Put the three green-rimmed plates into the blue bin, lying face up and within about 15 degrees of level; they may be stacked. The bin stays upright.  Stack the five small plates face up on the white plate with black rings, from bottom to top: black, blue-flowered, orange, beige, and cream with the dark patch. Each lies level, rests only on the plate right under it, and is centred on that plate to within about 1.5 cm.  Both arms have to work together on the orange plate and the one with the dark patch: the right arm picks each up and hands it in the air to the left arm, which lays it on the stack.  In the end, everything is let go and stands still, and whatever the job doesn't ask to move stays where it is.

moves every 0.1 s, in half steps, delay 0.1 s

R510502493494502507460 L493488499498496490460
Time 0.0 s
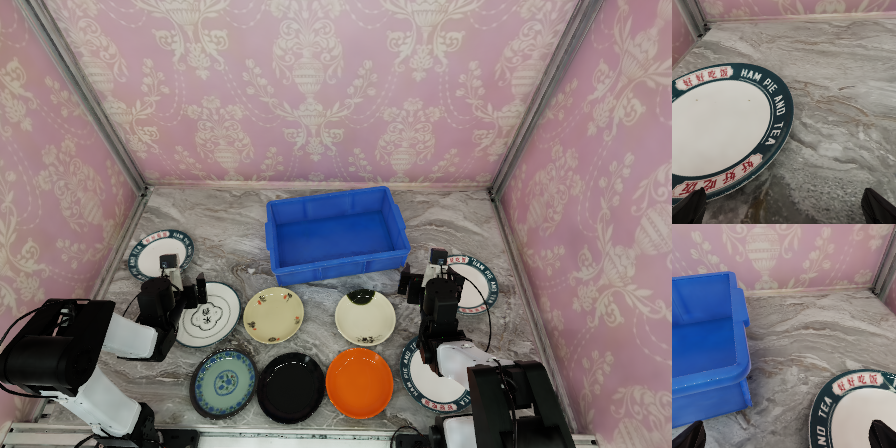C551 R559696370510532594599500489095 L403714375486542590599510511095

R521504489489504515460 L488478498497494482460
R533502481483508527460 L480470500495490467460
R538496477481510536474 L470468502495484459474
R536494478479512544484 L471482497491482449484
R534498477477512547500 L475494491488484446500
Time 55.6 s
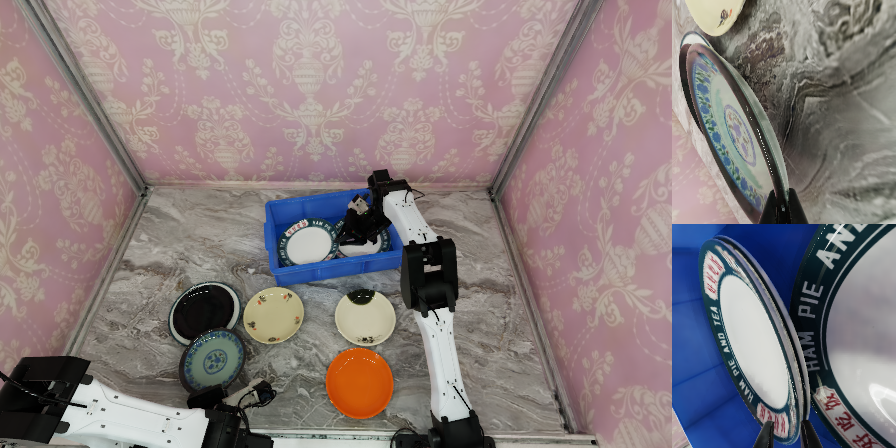C551 R504710398431573498573569495017 L438710305473571565528570435006

R534444494497510508500 L487472597502492506495
R535446491493512514500 L492478599503492501495
R535446490492516517500 L498480603504492498495
R531448491491516519500 L504478607505492496495
R527448491490516522500 L509476612506492493495
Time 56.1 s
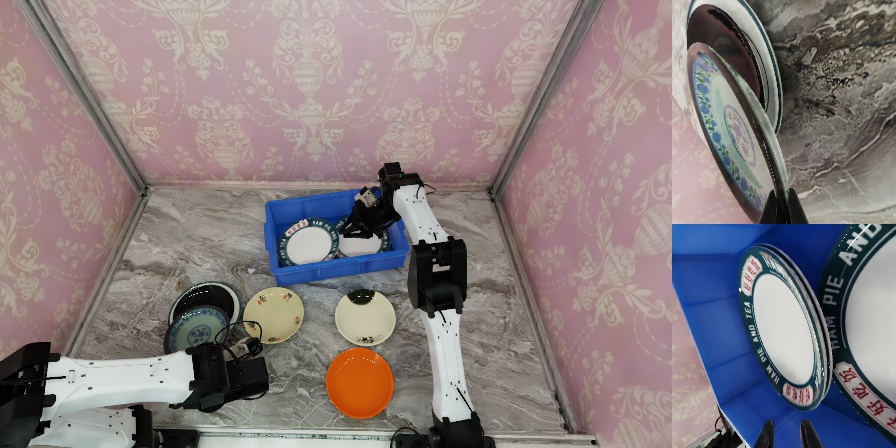C551 R507700398424565500565575491017 L430708320460574554537567435006

R529450472497506512500 L511482602508494494495
R535456444498494501500 L512492589507496495495
R537458423501486493500 L512500580507498495495
R531468439503488492500 L518498562508500494495
R535484429500484489514 L522500551510502493495
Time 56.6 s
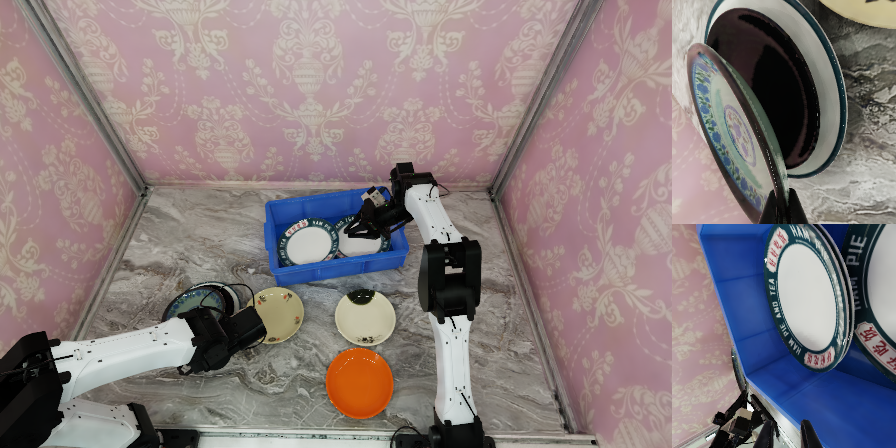C551 R510691391419559499559580490017 L427708333456576548543565437006

R539496418499482487514 L524504542510502493495
R545502402498478486507 L522508541509500492495
R549506396500476485500 L520504537509498492495
R549510396504474483500 L519500533512500493495
R551520396505474481500 L517496530510500493495
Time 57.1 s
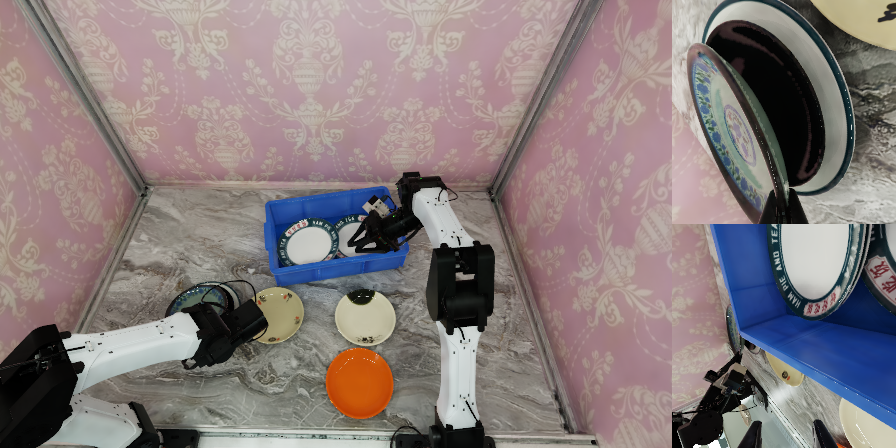C551 R513689377420559490559581499030 L427710335456576548543565437006

R543524423502480480500 L516494528510500493495
R544528425502480480500 L514494527510500493495
R548532419502478480500 L514494527510500493495
R553538399499474478500 L514494527510500493495
R546528424499480478500 L513494525509500496495
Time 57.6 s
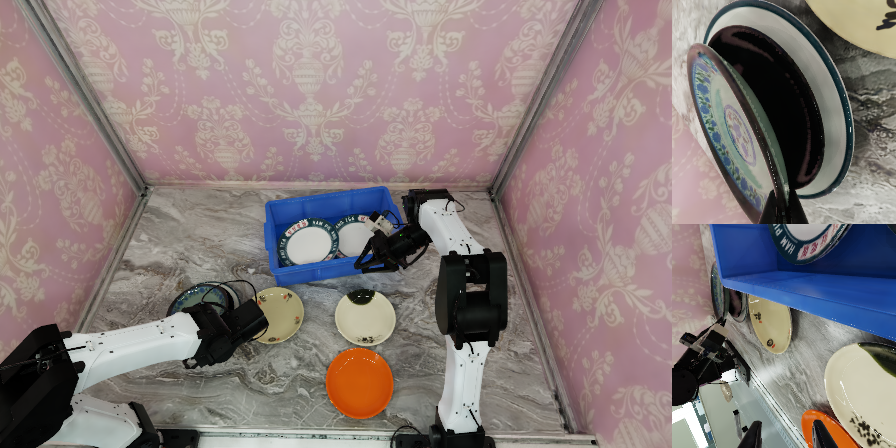C551 R517691363423561483561579510030 L428710336457576548543565437006

R545526422502478480500 L513494525509500496495
R547530412502476480500 L512494523509500496495
R553536395499474478500 L511494521509500496495
R547528421499480478500 L511494521509500496495
R547528421500478480500 L511494521507500497495
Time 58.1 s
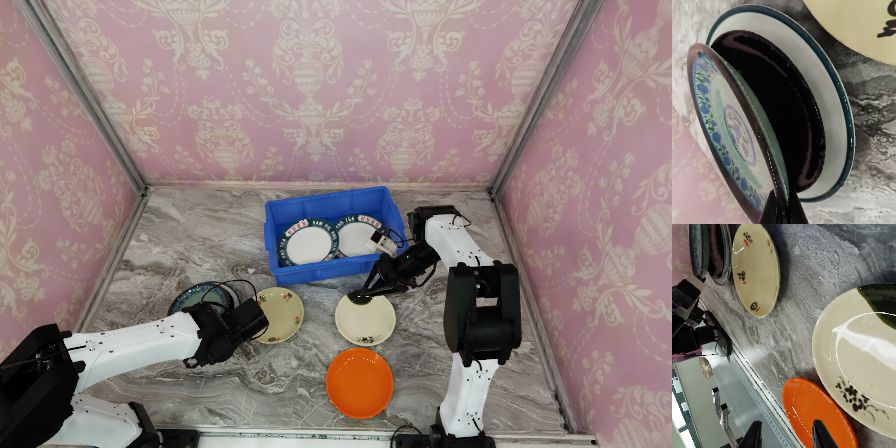C551 R521694349428565476562576521030 L428710336457576549543565437006

R547532412498474481500 L510494519507500497495
R553538395498472479500 L510494519507500497495
R546528419498478479500 L509494520507500497495
R546530419498476481500 L509494520507500497495
R546534415498476481500 L510494519507500497495
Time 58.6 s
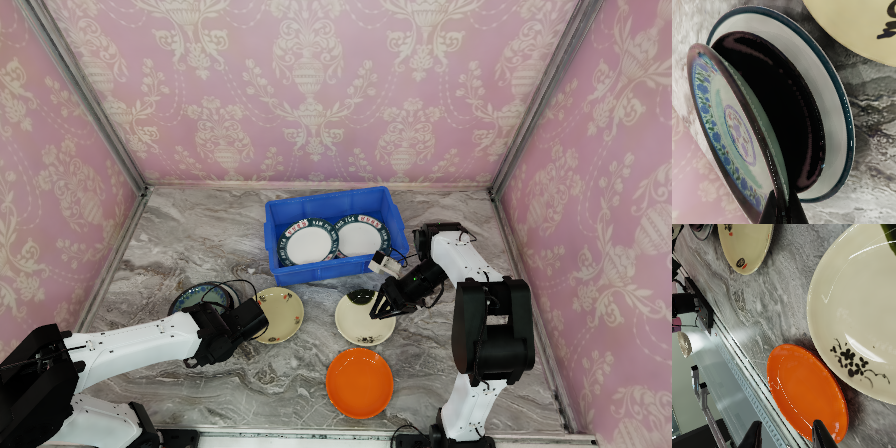C551 R525696337433568472561573531030 L428710336457576549543565437006

R548540403496474480500 L510494519507500497495
R545534418496478480500 L510494519507500497495
R540538441497482482500 L510494519507500497495
R537546454495486483500 L510494519507500497495
R533550460493488483500 L510494519507500497495
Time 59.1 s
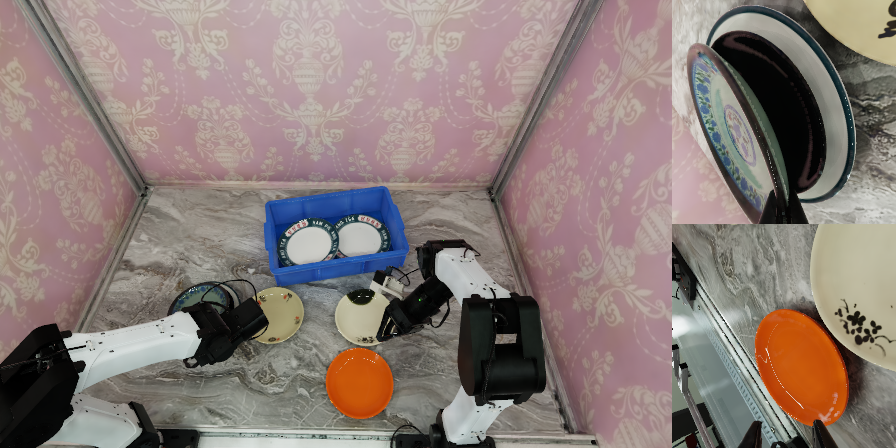C551 R528701326437571468559570540030 L428710337457576549543565437006

R533546464491490484500 L510494518507500497495
R530540468491492484500 L509492516507500497495
R530532470491492484500 L507492512506500498495
R528534469489494485500 L504492509
R528534469487494486500 L503494507
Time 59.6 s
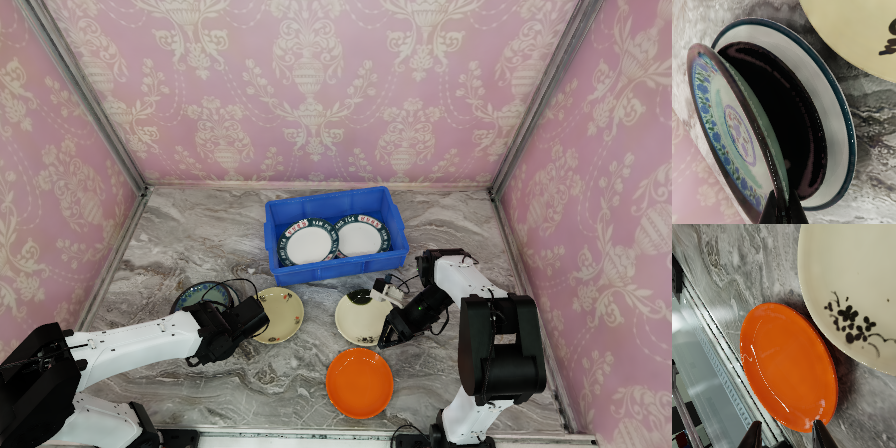C551 R529705324439572468559569543030 L429710338458576550544565438006

R528536469487494486500 L501494508
R529536470485494485500 L503494507
R528532469485494485500 L503494507
R528528469483494486500 L503494507
R527524467483496486500 L503494507
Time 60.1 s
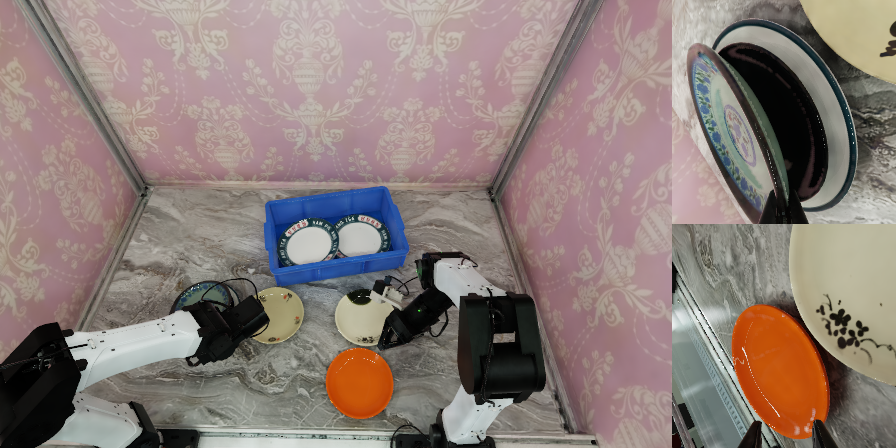C551 R529708325439573469558568544030 L429710338459576550544565438006

R527522467483496486500 L503494507
R526522465483496486500 L501494506
R526522465483496486500 L500496504
R526522465482496484500 L499496503
R527520467483496486500 L499496503
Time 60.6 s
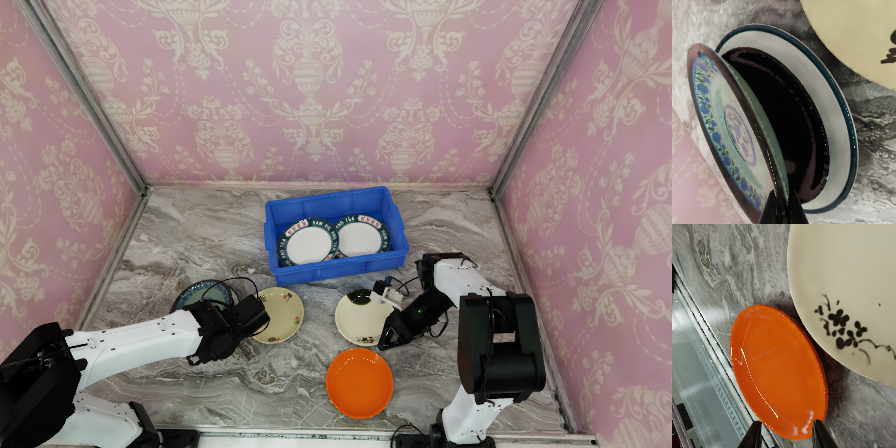C551 R529708325439573469558568545030 L430710339459576551545565439006

R527520467483496486500 L499496503
R526520465482496484500 L499496503
R526520465482496484500
R526520465483496486500
R526520465483496486500
R526520465483496486500
R524518466483496486500
R524518466483496486500
R524516470483496486500
R521514472484496487500
R521514472484496487500
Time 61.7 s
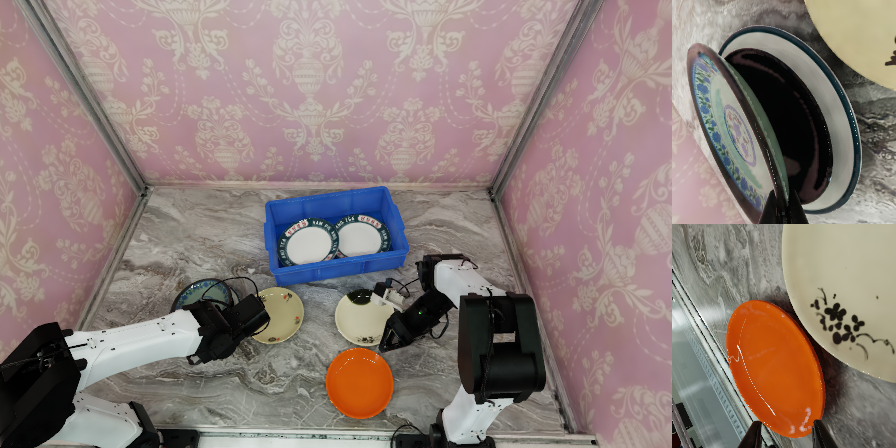C551 R529709324440574468559567544030 L430710339459575551545566439006

R521512472485496489500
R521512472485496489500
R519512472485496489500
R519512472485496489500
R519512472485496489500
R519512472485496489500
R519512472485496489500
R519512472485496489500
R515510474485496491500
R511506480491498493500
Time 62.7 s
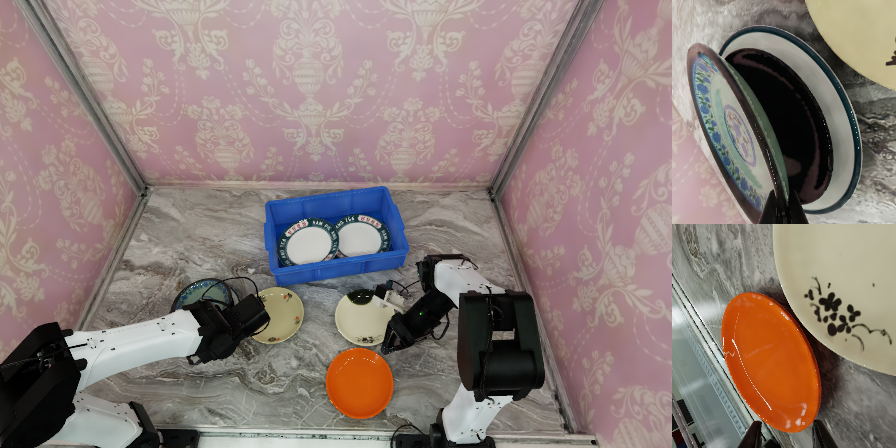C551 R531710323442574466561567543030 L430710339459575551544566439006

R507502486494498496500
R505500491
R503498492
R502498495
R502498495
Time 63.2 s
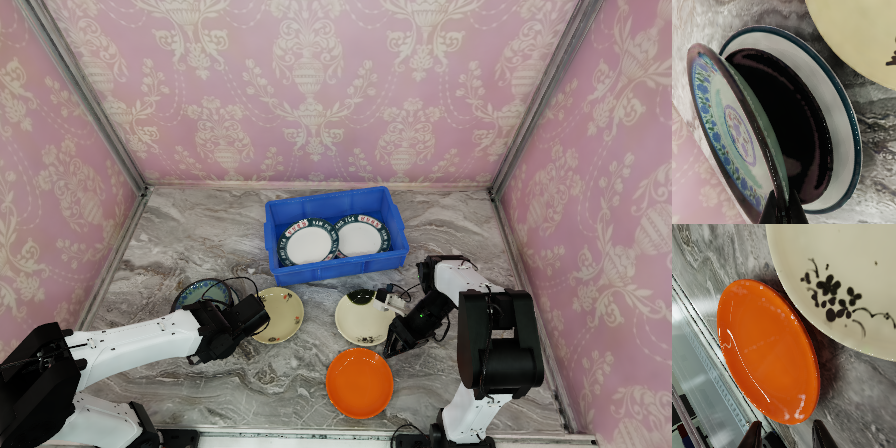C551 R532711321444574463562567541030 L430710339459575551544566439006

R500500496
R500500496
R500500496
R500500496
R500500496
R500498496
R500500496
R501498497
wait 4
R500518500 L495510498
R498538501 L490518498
R498556501 L490522498
R496564506 L491524495
R497552514508500499500 L496520495500500500514
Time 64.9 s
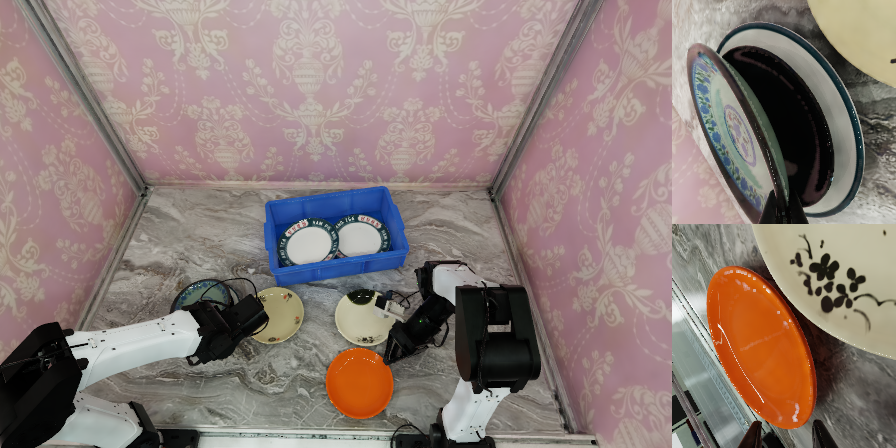C551 R532716318444572459562569538030 L429711339458575551545566439006

R497538519511500500500 L497516497500500500511
R492524517511502500500 L497516497500500500531
R489516509508502499500 L496516495498500501522
R480510500 L495522493498500501511
R472506497 L494526492
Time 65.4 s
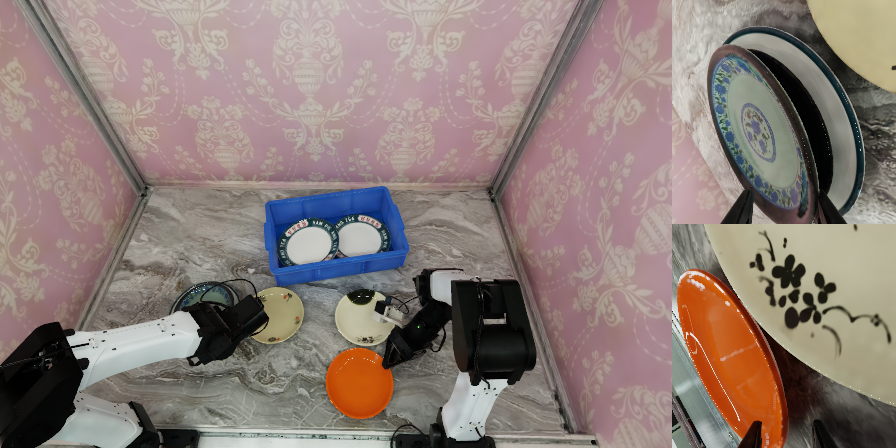C551 R532721318445573461562568539030 L429711340459575552545566440038

R471502497507502501500 L497528488
R470498502508502503500 L500526485
R477502508508504503495 L508518477
R481504512509504505495 L511512469
R487506514509504505494 L513496464
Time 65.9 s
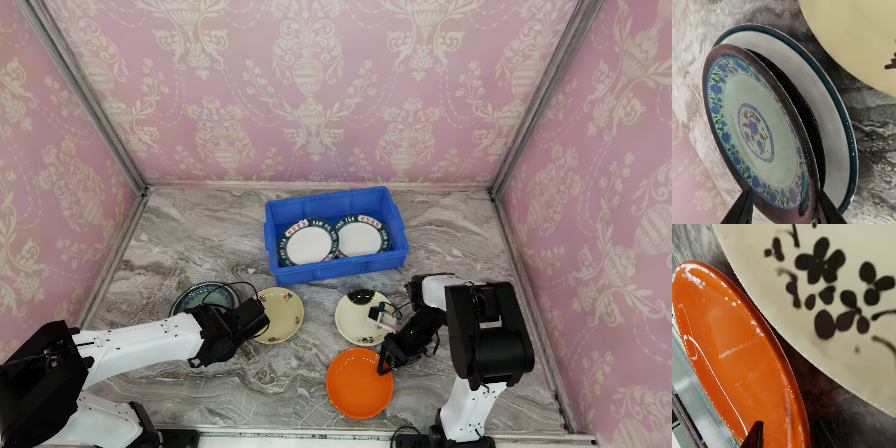C551 R529722315446574459563567539027 L430713339459575553545567440038

R487506516509504505500 L509482461
R489508515509504505485 L508454468
R489508515509502505487 L506434473
R491504515506502504485 L521436472501510502500
R493500514506502504492 L536450467501526506500
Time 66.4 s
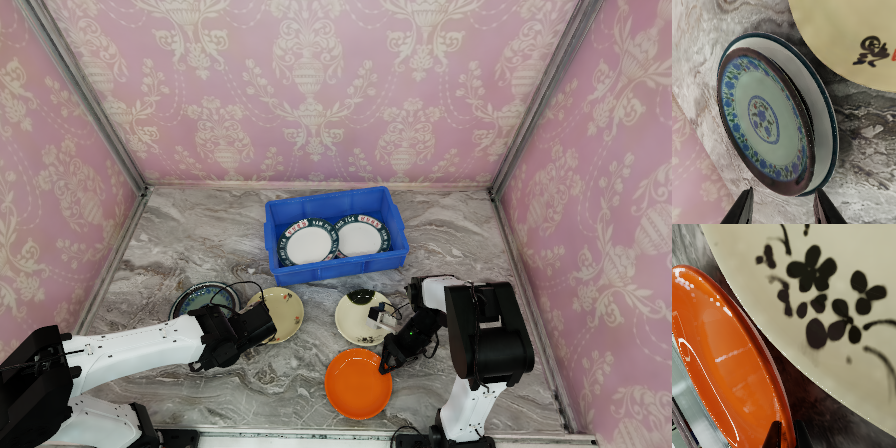C551 R529723316446574460563567539007 L434705335460574554545567441038

R496490515505502502495 L547468462500538511500
R502484519508500499500 L551470467502542510500
R501464517502500510500 L555466472503544507500
R498446516493498525496 L561464474504546505500
R497436538496502521497 L556468478506542504500
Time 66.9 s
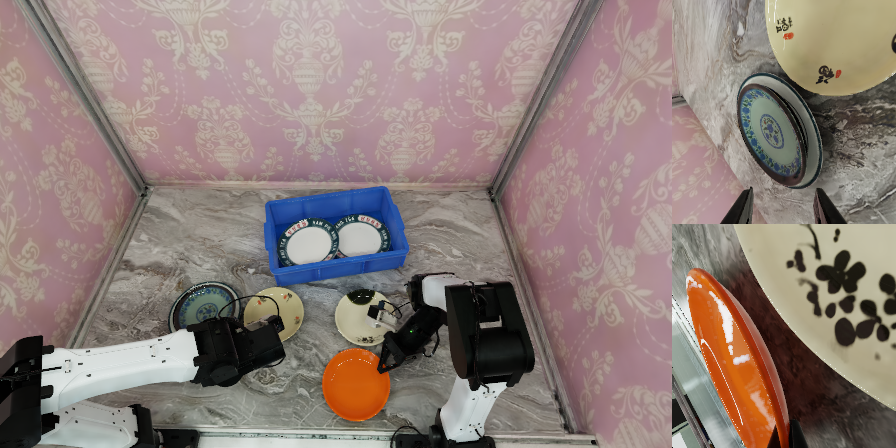C551 R528720316443571459560570537004 L444697330473571565527570434038

R490432554494506516497 L549474481504538505500
R483428566498508510497 L545476483504534505500
R482442549496510511497 L537482489503524501500
R479446548493512509497 L540482487504524498500
R478448551490516507497 L542482486505526496500
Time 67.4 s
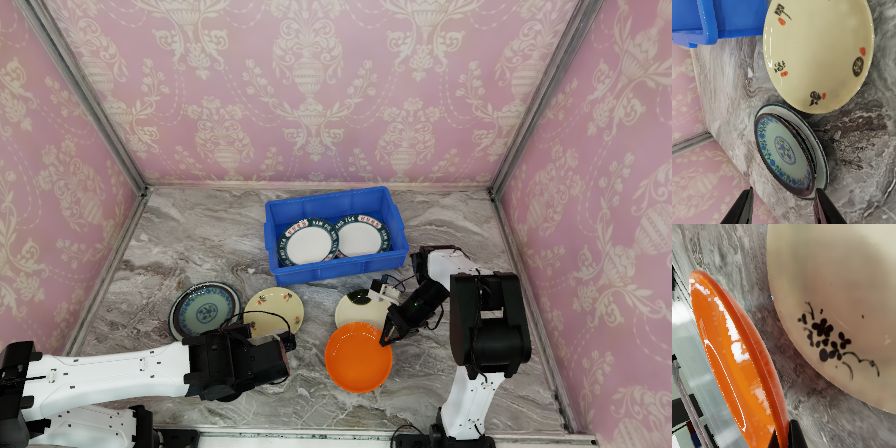C551 R529711328440570461558571539004 L452692327484568572509573432038

R476442571493518505497 L549478483505532496500
R476450556496516506497 L542480486504526494500
R466450554495516509497 L545480487505526496500
R457450553491518510497 L548478486505528496500
R448444568493518509497 L556476483504532494500
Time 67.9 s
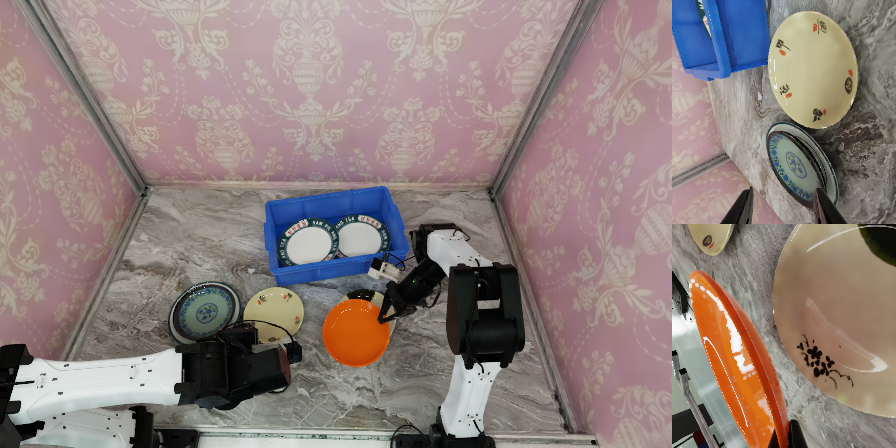C551 R528704339439571465562570535004 L458689325495566575498575434038

R453452553496516511497 L546480487503526492500
R437460540494516511497 L543480488503522492500
R421470534492518512497 L540482487501522493500
R401472544493520514497 L544482486501522493500
R418474542497518514497 L538484486501518491500
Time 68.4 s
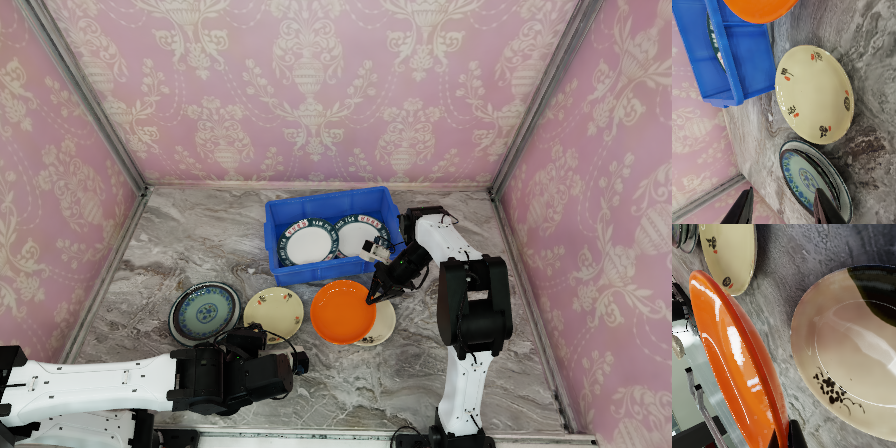C551 R520700348437571467564571529004 L463686323505564577488577437038

R416474538501518517497 L534486488501516491500
R409476532501518517497 L530490489499514492500
R400474530503516518497 L528490490498512490500
R405474527504514520497 L528492488498510490500
R417474525504512520497 L525492487498508490500
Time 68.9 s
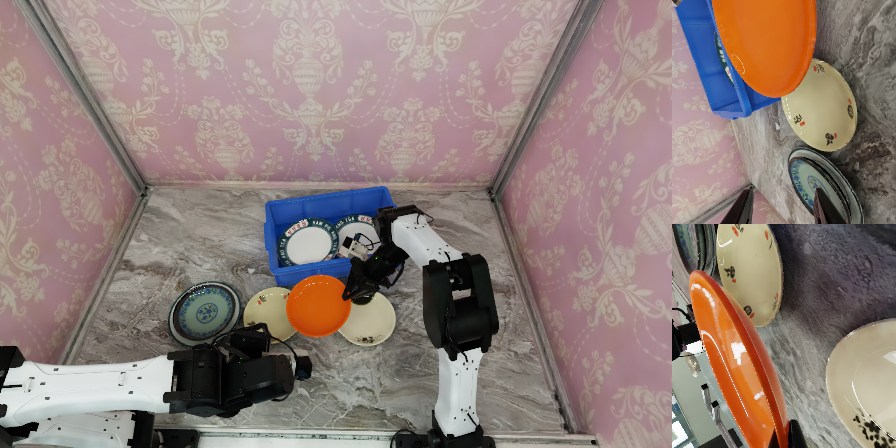C551 R506699350435569469566572522004 L466685323509563577483577439038

R430474524504512520497 L523494488497508488500
R436476519506510519497 L522494491497506488500
R439478515504508520497 L520496491497506488500
R447476514505506517497 L518496490496506491500
R454472513506504519497 L518496490496506491500
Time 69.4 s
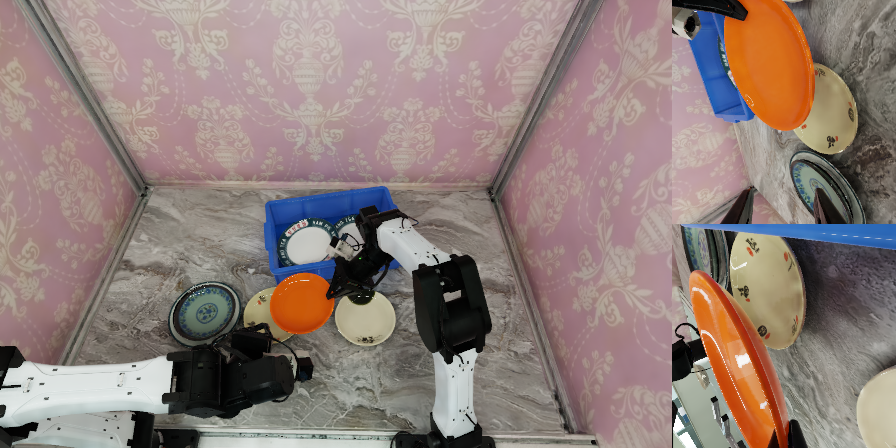C551 R498700351433568471566573518004 L467684323511563577483578439038

R455472513506504519497 L518498490496504491500
R455474513506504519497 L518498490496504491500
R454476509506502519497 L518498490496504491500
R454474509506502519497 L518498490496504491500
R458474509506502519497 L518498490496504491500
